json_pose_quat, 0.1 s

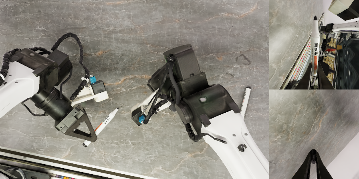R 344 -33 104, 21 39 -90, 51 74 44, 13. L 178 102 133, -49 -78 -39, -19 -34 92, 13. Camera 233 9 748, 13 2 -99, 20 -98 1
{"right": {"position": [0.344, -0.033, 0.104], "rotation": [0.043, 0.285, 0.932, 0.221], "gripper": 0.013}, "left": {"position": [0.178, 0.102, 0.133], "rotation": [0.529, 0.803, -0.225, -0.158], "gripper": 0.013}}

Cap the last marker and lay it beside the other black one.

{"right": {"position": [0.350, -0.027, 0.128], "rotation": [0.069, 0.255, 0.927, 0.267], "gripper": 0.000}, "left": {"position": [0.202, 0.080, 0.130], "rotation": [0.536, 0.803, -0.212, -0.154], "gripper": 0.000}}
